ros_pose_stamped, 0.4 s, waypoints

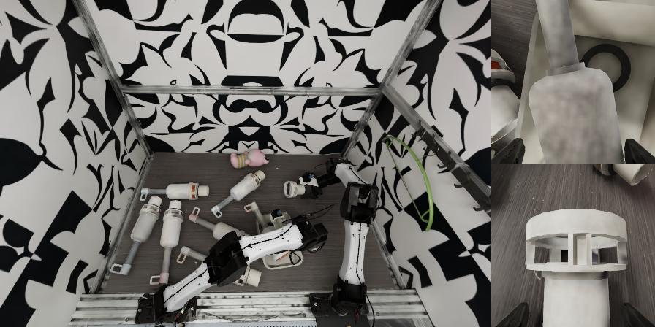R 479 -266 34, 6 75 -66, 98 8 19, 76. L 205 -93 78, 34 24 -91, 29 -95 -14, 82. Camera -91 66 900, 65 -5 -76, -3 -100 4
right_pose: {position: {x: 0.4791, y: -0.2656, z: 0.0342}, orientation: {x: -0.588, y: -0.696, z: -0.335, w: 0.238}}
right_gripper: {position: 0.0764}
left_pose: {position: {x: 0.2053, y: -0.0933, z: 0.0785}, orientation: {x: -0.968, y: -0.129, z: -0.189, w: 0.098}}
left_gripper: {position: 0.0819}

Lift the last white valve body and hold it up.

right_pose: {position: {x: 0.4798, y: -0.2595, z: 0.0300}, orientation: {x: -0.586, y: -0.696, z: -0.337, w: 0.241}}
right_gripper: {position: 0.0760}
left_pose: {position: {x: 0.2188, y: -0.0916, z: 0.1256}, orientation: {x: -0.982, y: 0.056, z: -0.175, w: 0.049}}
left_gripper: {position: 0.0821}
